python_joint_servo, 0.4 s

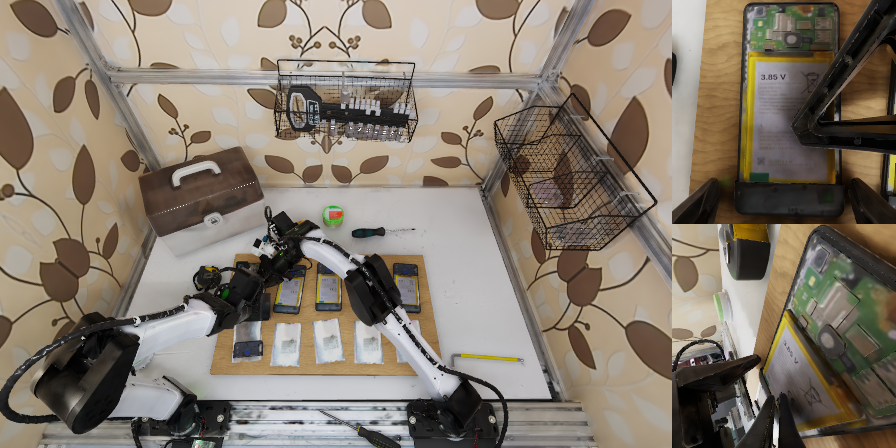R joints 43 159 141 -56 -55 21, 318 182 37, -44 71 -55, 27 -48 -84, 3. L joints -30 80 32 -16 -17 -29, 268 199 29, 49 4 -87, 5 -100 -1, 89. Camera -123 -33 894, 61 0 -79, 0 -100 1
right.servo_j([0.748, 2.777, 2.465, -0.974, -0.953, 0.361])
right.gripper.move(0.003)
left.servo_j([-0.526, 1.398, 0.552, -0.275, -0.292, -0.506])
left.gripper.move(0.089)

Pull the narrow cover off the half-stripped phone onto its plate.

right.servo_j([0.752, 2.809, 2.441, -0.985, -0.888, 0.369])
left.servo_j([-0.525, 1.412, 0.543, -0.246, -0.276, -0.496])
